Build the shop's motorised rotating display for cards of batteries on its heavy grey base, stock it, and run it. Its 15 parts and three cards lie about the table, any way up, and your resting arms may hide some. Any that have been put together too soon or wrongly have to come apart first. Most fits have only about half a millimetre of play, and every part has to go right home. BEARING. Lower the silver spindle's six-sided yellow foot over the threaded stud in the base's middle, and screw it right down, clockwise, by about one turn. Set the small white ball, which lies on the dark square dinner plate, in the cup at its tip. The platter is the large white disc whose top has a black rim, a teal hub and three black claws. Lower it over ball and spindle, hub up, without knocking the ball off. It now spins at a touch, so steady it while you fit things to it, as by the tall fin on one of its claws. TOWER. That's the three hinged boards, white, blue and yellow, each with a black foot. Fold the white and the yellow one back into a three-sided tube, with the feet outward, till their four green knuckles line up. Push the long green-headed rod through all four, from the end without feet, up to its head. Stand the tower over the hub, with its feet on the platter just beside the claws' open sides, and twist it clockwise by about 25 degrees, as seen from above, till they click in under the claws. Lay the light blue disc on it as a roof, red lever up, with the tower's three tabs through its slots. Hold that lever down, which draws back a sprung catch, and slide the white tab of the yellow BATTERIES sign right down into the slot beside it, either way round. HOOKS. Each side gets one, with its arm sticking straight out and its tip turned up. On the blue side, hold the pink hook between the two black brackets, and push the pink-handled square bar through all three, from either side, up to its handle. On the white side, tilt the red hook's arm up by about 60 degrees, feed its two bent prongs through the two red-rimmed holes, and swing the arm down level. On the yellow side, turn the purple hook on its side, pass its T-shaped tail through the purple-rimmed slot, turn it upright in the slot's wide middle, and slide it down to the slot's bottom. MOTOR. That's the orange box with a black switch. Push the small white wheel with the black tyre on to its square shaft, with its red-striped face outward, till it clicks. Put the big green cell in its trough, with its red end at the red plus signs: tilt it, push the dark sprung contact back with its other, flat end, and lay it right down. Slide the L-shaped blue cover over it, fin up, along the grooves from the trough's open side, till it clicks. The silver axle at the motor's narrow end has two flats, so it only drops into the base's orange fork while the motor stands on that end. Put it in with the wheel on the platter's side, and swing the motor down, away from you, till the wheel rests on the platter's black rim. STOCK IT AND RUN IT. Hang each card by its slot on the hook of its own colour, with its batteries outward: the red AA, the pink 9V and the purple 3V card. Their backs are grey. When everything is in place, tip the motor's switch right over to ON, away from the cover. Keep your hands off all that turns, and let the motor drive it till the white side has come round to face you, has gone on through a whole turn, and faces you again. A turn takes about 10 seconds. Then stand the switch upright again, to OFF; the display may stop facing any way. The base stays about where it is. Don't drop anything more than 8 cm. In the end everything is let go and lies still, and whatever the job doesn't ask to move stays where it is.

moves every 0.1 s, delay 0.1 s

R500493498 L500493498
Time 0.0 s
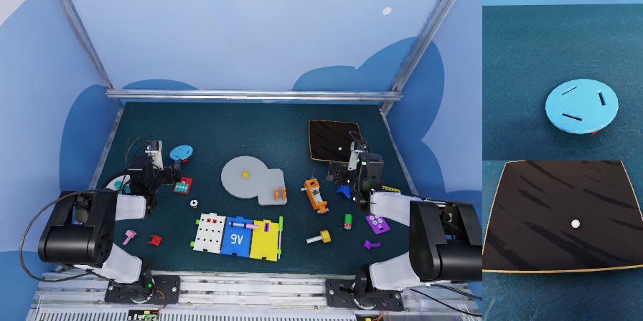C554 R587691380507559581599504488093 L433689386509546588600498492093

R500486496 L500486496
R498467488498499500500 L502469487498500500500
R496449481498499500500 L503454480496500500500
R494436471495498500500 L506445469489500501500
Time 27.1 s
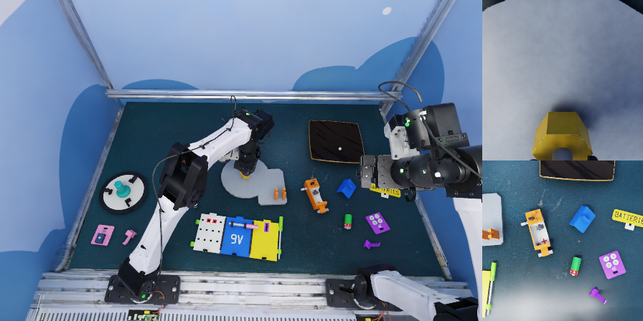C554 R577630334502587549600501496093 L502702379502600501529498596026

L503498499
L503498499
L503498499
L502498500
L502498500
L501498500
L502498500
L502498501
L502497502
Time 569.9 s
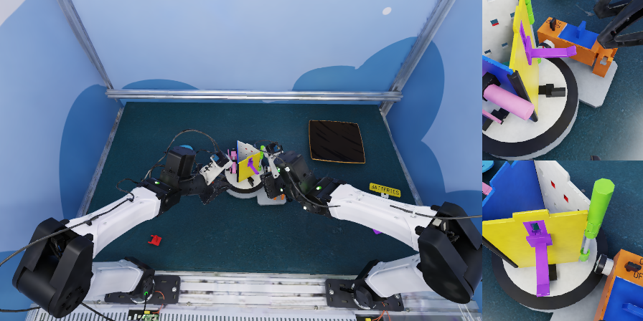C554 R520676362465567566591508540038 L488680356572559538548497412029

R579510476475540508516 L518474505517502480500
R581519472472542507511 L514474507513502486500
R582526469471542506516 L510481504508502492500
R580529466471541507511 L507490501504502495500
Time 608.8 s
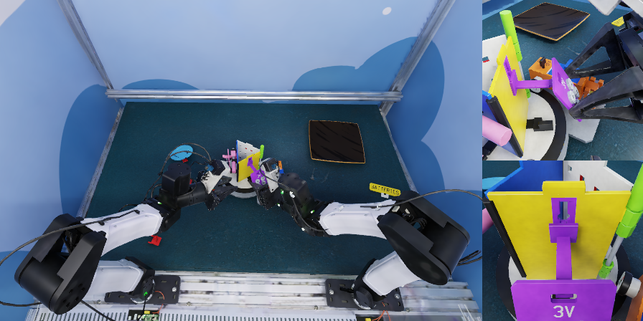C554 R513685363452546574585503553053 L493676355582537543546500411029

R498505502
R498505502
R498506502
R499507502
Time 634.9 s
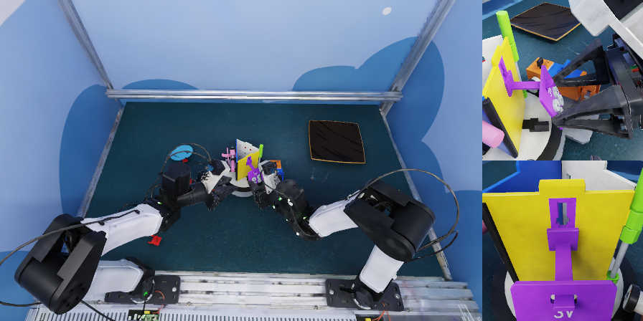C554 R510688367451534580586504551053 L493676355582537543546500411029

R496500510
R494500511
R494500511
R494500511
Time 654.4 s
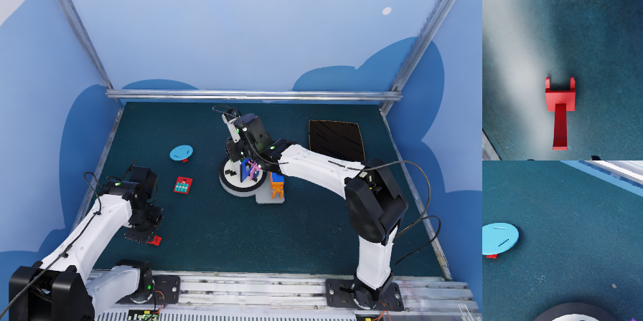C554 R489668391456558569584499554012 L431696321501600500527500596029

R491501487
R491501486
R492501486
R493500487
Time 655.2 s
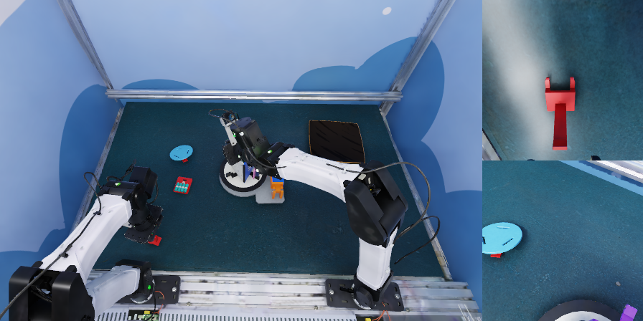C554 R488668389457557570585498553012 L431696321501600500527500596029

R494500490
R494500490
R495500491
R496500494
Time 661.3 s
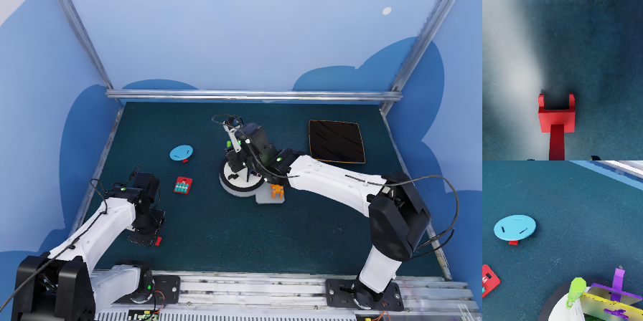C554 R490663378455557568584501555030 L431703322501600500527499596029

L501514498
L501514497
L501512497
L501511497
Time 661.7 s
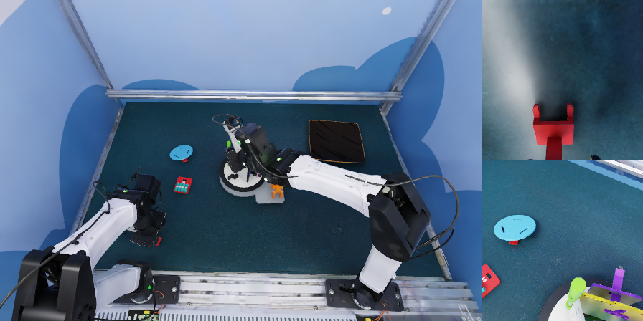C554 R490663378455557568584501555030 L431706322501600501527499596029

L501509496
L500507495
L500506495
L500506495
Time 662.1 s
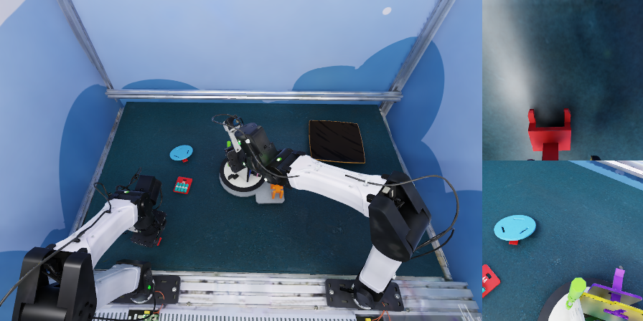C554 R490663378455557568584501555030 L431707323501600502527498596029

L500506494
L500505495
L501502497
hold
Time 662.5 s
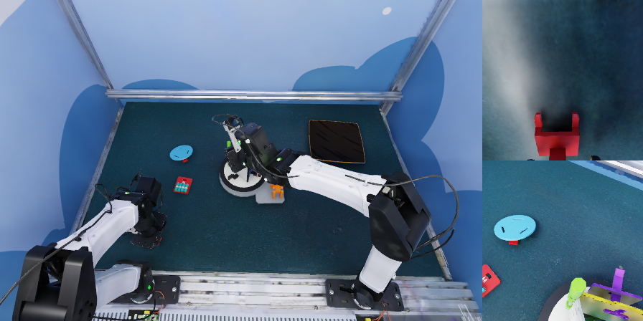C554 R490663378455557568584501555030 L431708321501600500527500596029

L501500499500501500491
L500500499500500500491
L500500499500500500482
L500500499500500500487
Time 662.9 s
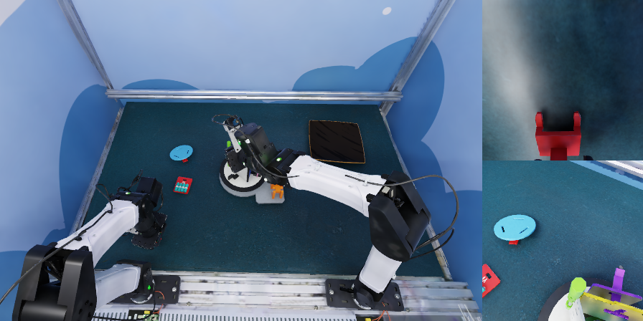C554 R490663378455557568584500555030 L431708321501600500527500596018

L500500499500500500494
hold
hold
hold
L500500500500500500490
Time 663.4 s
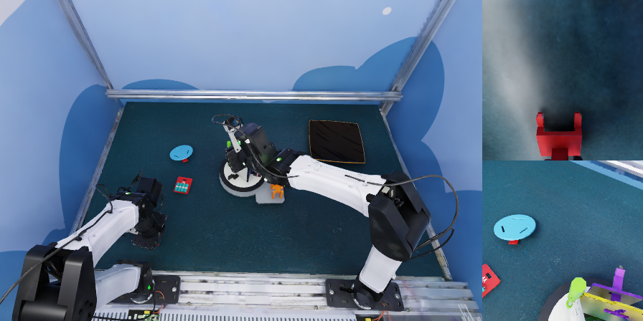C554 R490663378455558568584500555030 L431708321501600500527500596009

L500500500500500500490
L500500500500500500491
L500500500500500500491
L500500500500500500491
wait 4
L500496500
L500493500
L500485500
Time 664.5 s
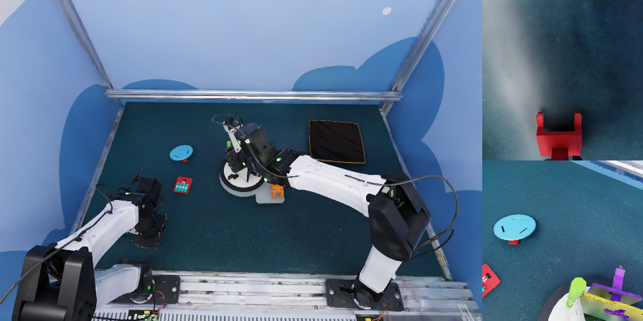C554 R490663378455558568584500555030 L431708321501600500527500596009

L500478500
L500477502
L500479501
L500487498
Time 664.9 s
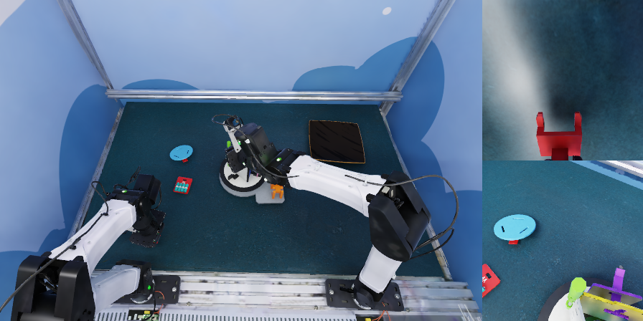C554 R490663378455558568584500555030 L431704321501600501527499596009

L500491498
L500493500
L500494502
L500494503
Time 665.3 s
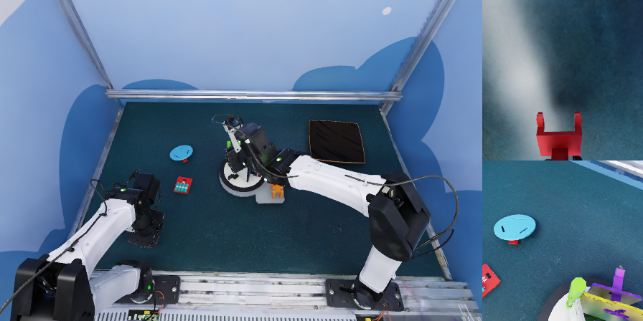C554 R490663378455558568584500555030 L431702320501600499527501596009

L500494504
L500495503
L500497502
hold
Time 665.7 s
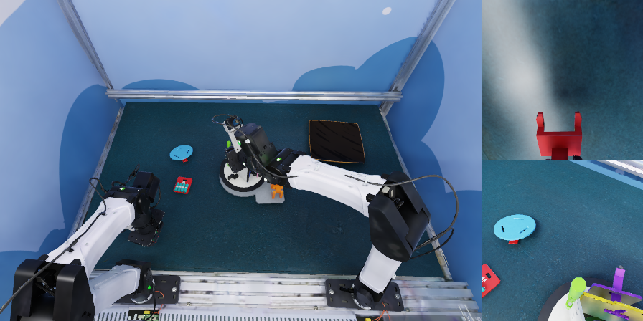C554 R490663378455558568584500555030 L431701321501600500527500596009

hold
hold
R504499496501501501500 L501498502500502500491
R508498493 L503497503500503500491
R519498481504503503500 L507494506501508500491
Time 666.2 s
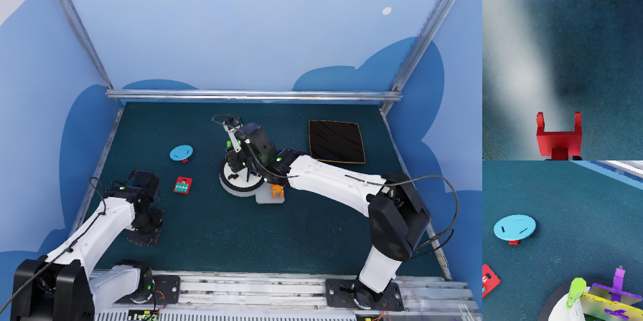C554 R490663378455557568584501555030 L431700321501600500527500596009

R530495470507504504500 L511493509500512500491
R538493461513507508500 L516489513500519501491
R537490459519510513500 L519486517501523501491
R528504469523512516500 L525481523502530502491
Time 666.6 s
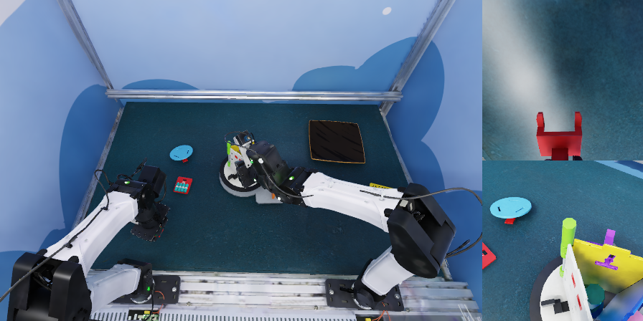C554 R499668367456554571585499553030 L436697325501600502539498592009

R520516480525515518500 L527479526502535502491
R507520497524515518500 L531479530502541503491
R498518507523514518500 L532480532503544503491
R495503513519512517500 L534483533503546504491
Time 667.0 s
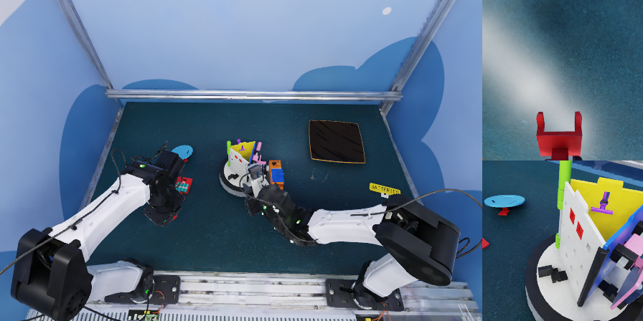C554 R503681358458538583589496546030 L447689334503600505568494573009

R497490512516509516500 L534485534504548504491
R501479507512507513500 L535487535504549505491
R503480504509505509500 L535487535504550505491
R505487500505504505500 L535488536505550505491
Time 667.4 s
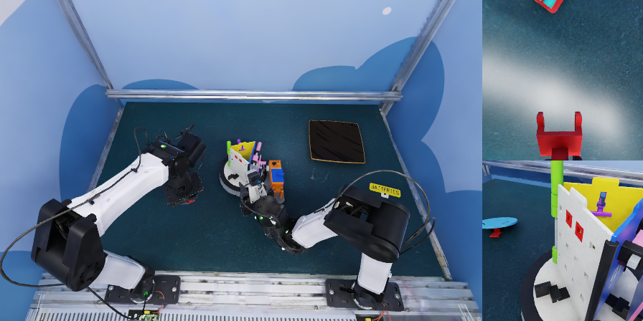C554 R501683361461522589592501540030 L460683346505600508594493535009

R505494499503503502500 L535489535505550504491
R505499498 L533493534505548504491
R505501498 L533496532504547504491
R505503498 L533500530504545504491
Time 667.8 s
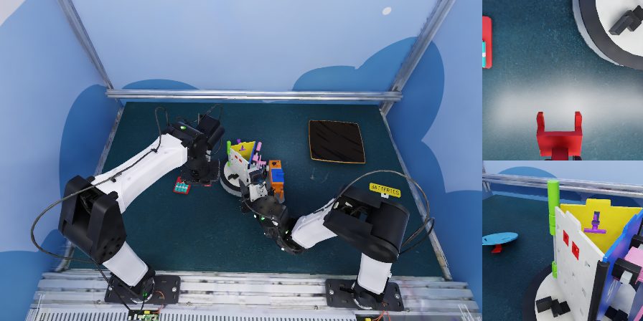C554 R501680362462517591592503538030 L472678357507599510599494489009

R505504498 L533502529503544503491
R504504499 L531504526503541502491
R502503499 L529504524503538501491
L525505518502532501491
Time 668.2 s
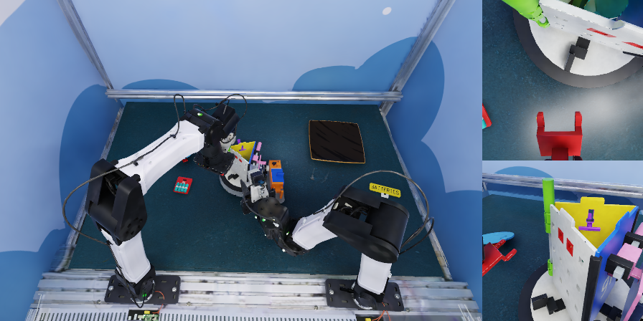C554 R502681361463517591593502537030 L482677367508599511587499451009

L522505515502527501491
L517506510501520500491
L513506507500515500491
L509506504500510500491
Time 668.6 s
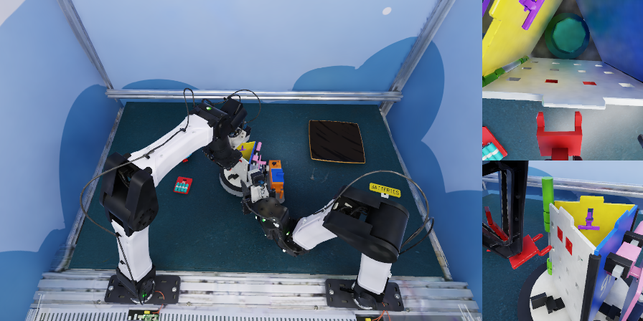C554 R502681361463518591593502537030 L487677371509599511574501433009

L508506504500506499491
L507506502500504499491
L507506503500503499491
L507506503500503499491
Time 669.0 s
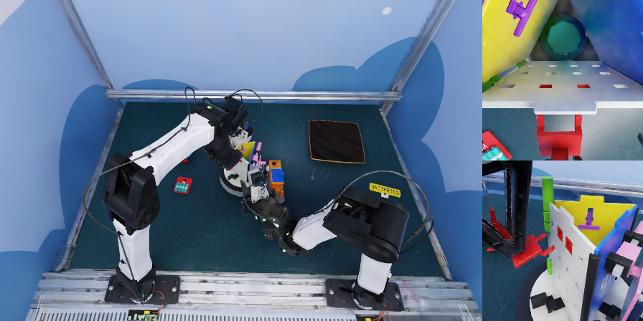C554 R502681361463518591593502537030 L487677371509599511571501430009

L507506503500503499491
L507505503500503498491
L505503503
L504500503
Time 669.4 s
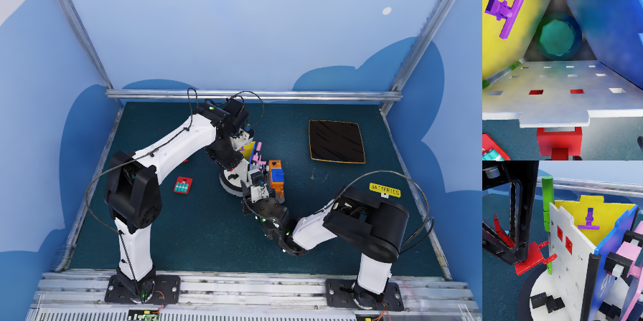C554 R502681361463518591593502537030 L488678371509599509569500428009

L502500503
L501500502
hold
hold
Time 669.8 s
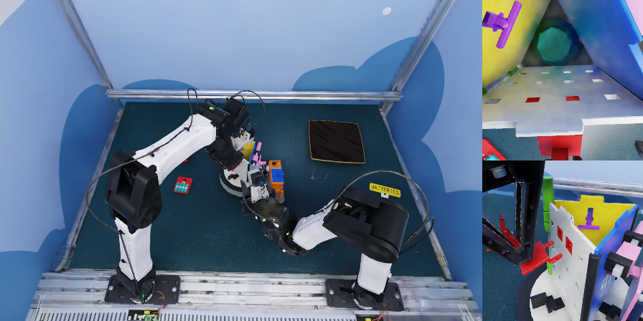C554 R502681361463518591593502537030 L489678371511599510569500427009

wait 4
L498500500500499501491
L498500501
L499499501501498502491
L499499502
L500498502
L501497502
L501497502
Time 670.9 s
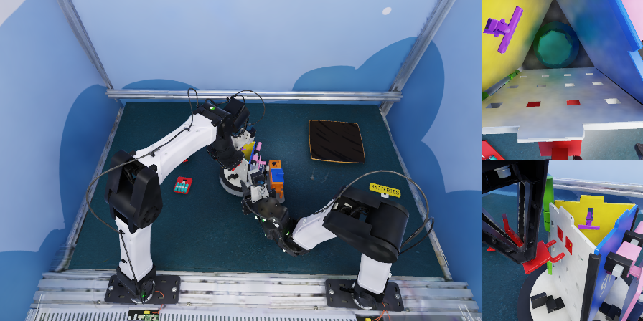C554 R502681361463518591593502537030 L490678372511599510569500427009

L500498501
L500498501
hold
hold
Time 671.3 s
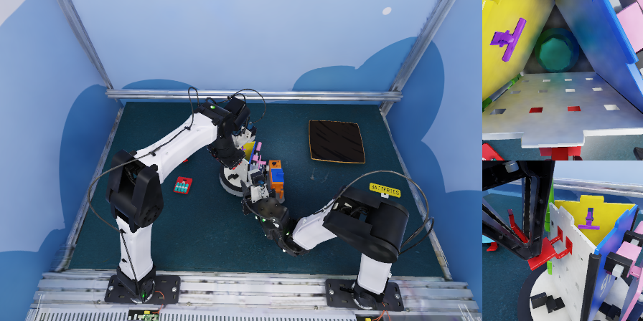C554 R502681361463518591593502537030 L490678372511599510569500427009

hold
hold
hold
hold
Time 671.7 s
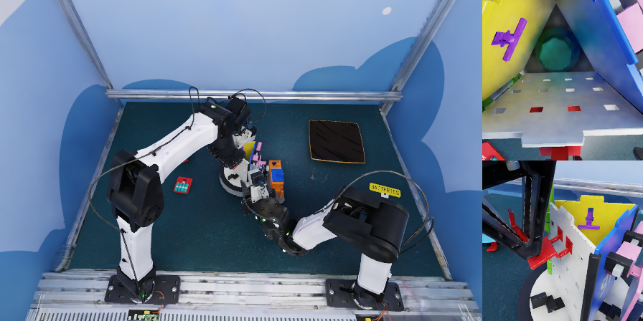C554 R502681361463518591593502537030 L490678372511599511569500428009

hold
hold
hold
hold
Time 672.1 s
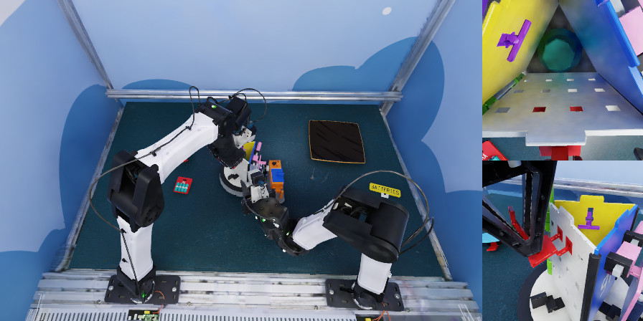C554 R502681361463518591593502537030 L490677373510599511570501428009

L499500499500499501491
hold
L499499500
L500499501
L501498501
L501499501
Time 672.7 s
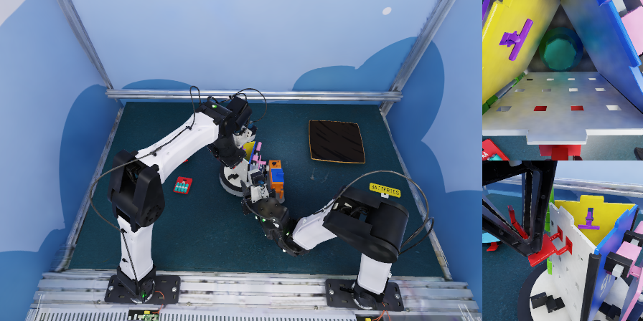C554 R502681361463518591593502537030 L490677373509599512570502429009

L501499501
hold
hold
L500500500
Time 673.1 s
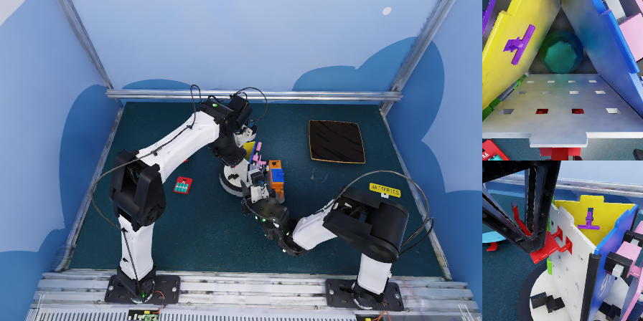C554 R502681361463518591593502537030 L490677373509599512570502429009

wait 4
L500500501
L501500501501500499491
L501500502502500498491
L502500502504500498491
L502500502505500497491
L503498503506500496491
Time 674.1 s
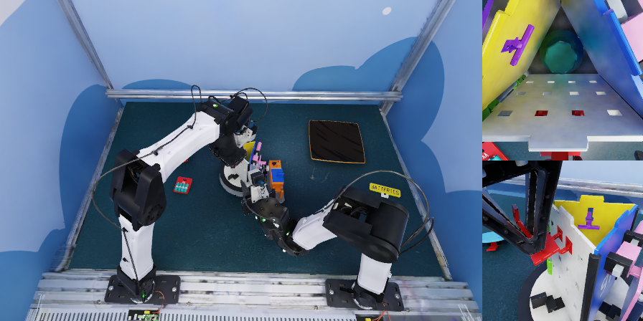C554 R502681361463518591593502537030 L490677373509599512570502429009

L504498504506500495491
L504498505507500495491
L505498505506500495491
L505497505506501495491
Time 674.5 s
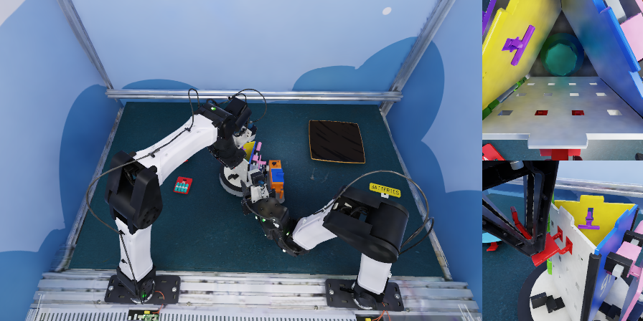C554 R502681361463518591593502537030 L490677373511598515570503429009

L505497505505501496491
L504497504504500496492
L504497504504500497492
L504497504504501497491
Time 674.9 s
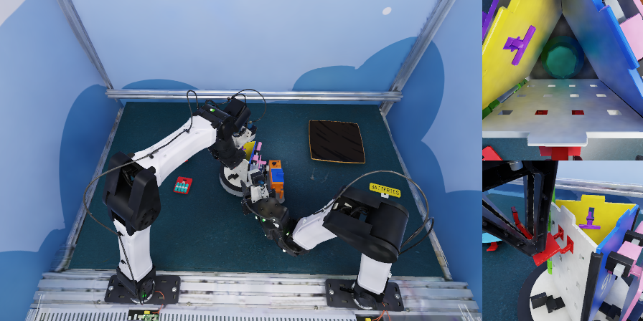C554 R502681361463518591593502537030 L491677373512598516570503429009

L504497504504501497491
L504497504503500497491
L504497504502500498491
L504497504
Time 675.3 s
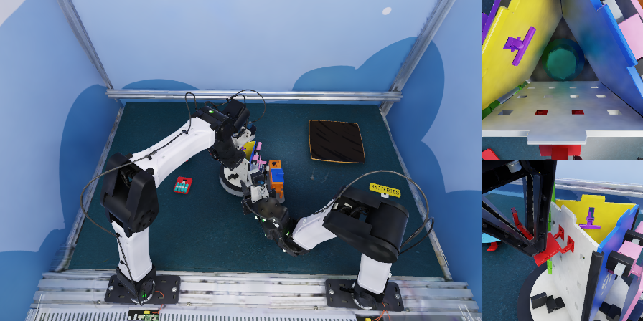C554 R502681361463518591593502537030 L491677373513598518570503429009

L503497504
L503497504
L503497504
L503497504
L503497504
L502497504
L501498502
L497501497
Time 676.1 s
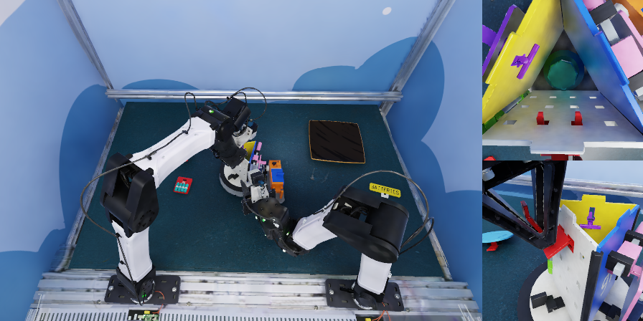C554 R502681361463518591593502537030 L492676375515597520570504429009

L497501497
L497501497
L497501497
L498501497
L498501497
L498501497
L498502498
L498502498
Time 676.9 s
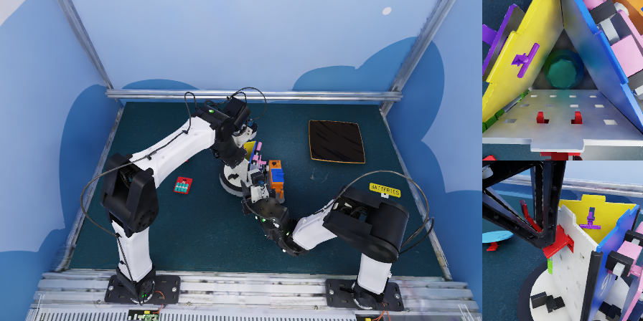C554 R502681361463518591593502537030 L492676375515597520570504429009

L497502498
L497502499500500500491
L496502500501500499491
L497502501501500498491
L497503501503500497492
L498502500503500496492
L498501501504500495491
L499501501504500495492
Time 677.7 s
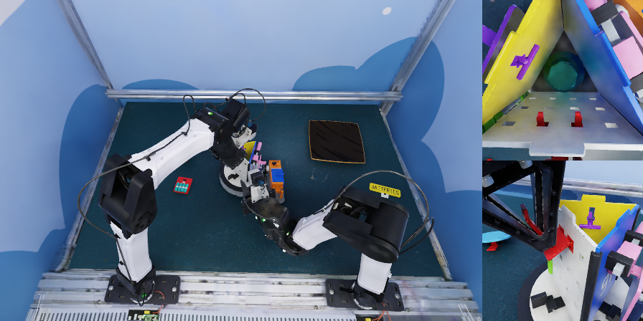C554 R502681361463518591593502537030 L492677375517596522570504429009

L499501501505500495492
L499500502505500495491
L499500502505500495492
L499500502504501494492
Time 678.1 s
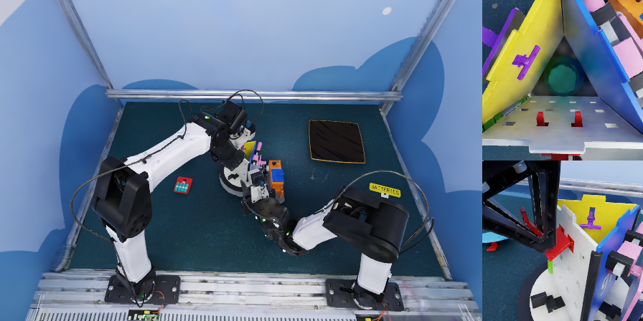C554 R502681361463518591593502537030 L492677375520595525571504429009

L499501502505501494491
L499500502505501495491
L499500502505500495491
L499500502505500495491
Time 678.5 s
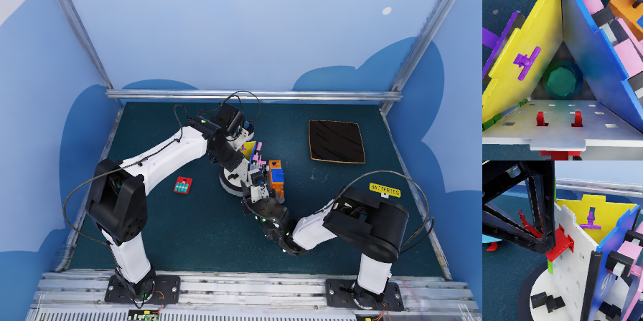C554 R502681361463518591593502537030 L492678375524593528571502429009

L499500502505501495492
L499500503506501495491
L499500503506501495491
L499500503506501495491
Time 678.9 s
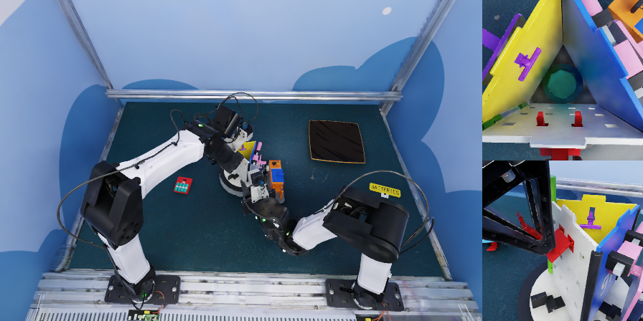C554 R502681361463518591593502537030 L492678375528591530571502430009

L499500502505501496491
L499500502505501496492
L499500502505501496491
L499500502505501497491
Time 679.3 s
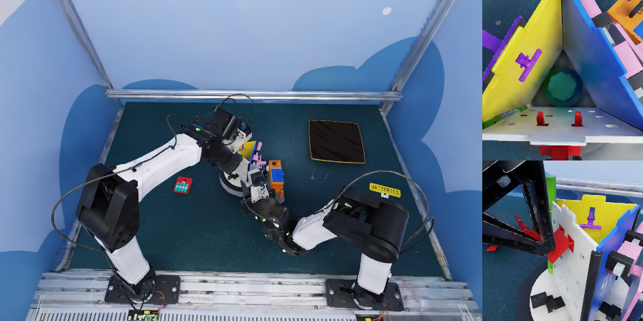C554 R502681361463518591593502537030 L492678375530589533571502430009

L499500502504501497491
L499499502503501498491
L499499502
L499499502
